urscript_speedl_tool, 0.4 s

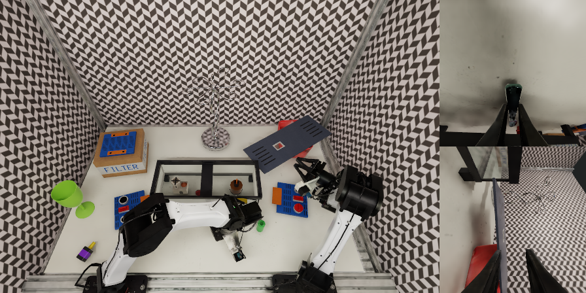R 311 766 533, -77 -1 64, -1 -100 -2, 39. L 7 870 306, -12 97 21, -90 -2 -43, 15. Camera 889, 0 78 63, 100 1 0

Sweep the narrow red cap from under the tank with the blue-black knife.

speedl(in_tool([0.000, 0.000, 0.000, 0.00, 0.00, 0.00]), a=5) # right
rq_move(149) # right
speedl(in_tool([-0.063, 0.028, 0.016, 0.01, 0.01, 0.10]), a=5) # left
rq_move(255) # left
